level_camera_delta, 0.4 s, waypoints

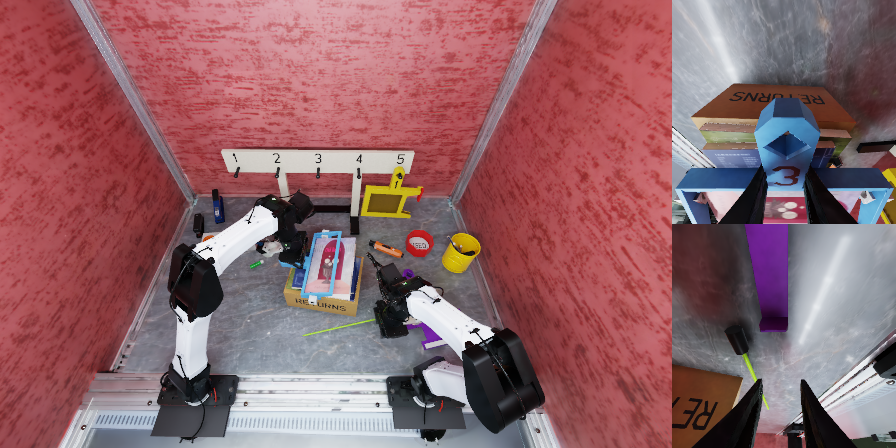R 138 831 279, -20 98 -5, 20 -1 -98, 36. L -107 745 458, 18 98 -2, 13 0 99, 34. Camera 881, 0 77 63, 100 0 0

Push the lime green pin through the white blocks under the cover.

R531496553501497504495 L500500500500500500466
